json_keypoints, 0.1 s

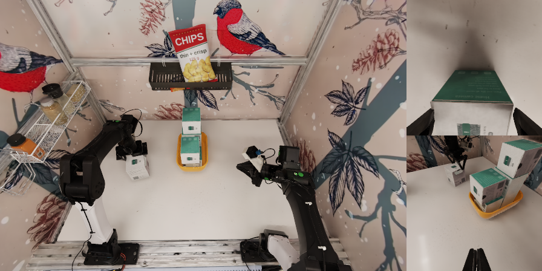R 250 -198 245, 45 78 -43, 87 -50 0, 0. L 395 276 107, 11 4 -99, 24 -97 -1, 87. Camera -117 -47 874, 64 -1 -76, -2 -100 0
{"right": {"points": [196.2, -292.2, 295.9, 241.8, -193.2, 244.7, 259.1, -203.2, 244.7]}, "left": {"points": [382.5, 271.4, 226.7, 408.2, 224.2, 106.8, 382.1, 327.8, 108.0]}}

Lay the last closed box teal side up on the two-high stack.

{"right": {"points": [196.2, -292.2, 295.8, 241.8, -193.1, 244.8, 259.1, -203.1, 244.8]}, "left": {"points": [383.3, 272.7, 188.0, 404.6, 223.6, 68.0, 379.3, 327.8, 68.7]}}
